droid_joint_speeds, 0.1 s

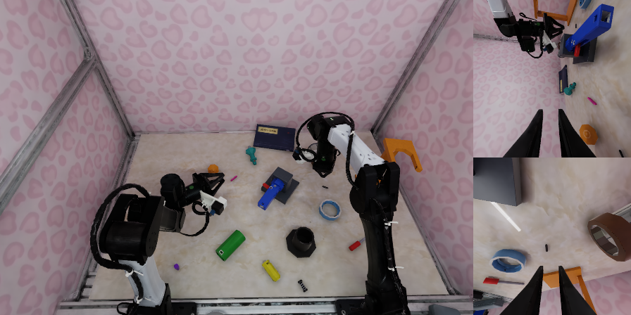R joints 11 139 130 -84 12 -53, 455 -252 81, -3 -20 -98, 90 -43 7, 23. L joints -6 104 33 63 50 90, 390 137 144, 56 -82 -9, -13 2 -99, 24. Camera -108 85 871, 63 -1 -78, -1 -100 0

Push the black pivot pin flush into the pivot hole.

[0.00, -0.05, -0.06, 0.06, 0.00, -0.01, 0.74, 0.00, 0.00, 0.00, 0.00, 0.00, 0.00, 0.74]
